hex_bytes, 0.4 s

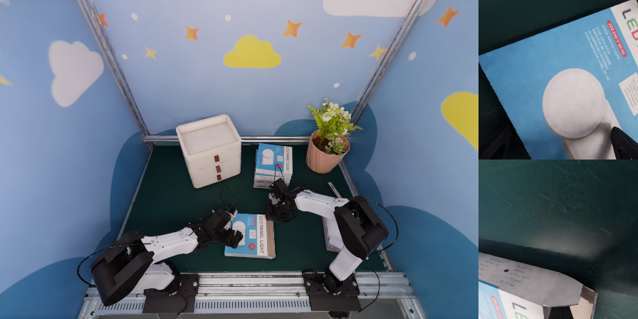R 145 866 386, -37 93 5, 93 37 -5, 0. L -21 860 318, 48 80 35, 82 -27 -51, 93. Camera 897, 1 76 65, 100 -1 0

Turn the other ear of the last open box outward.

8428357DE7E880A80FFFF800800800800800800000
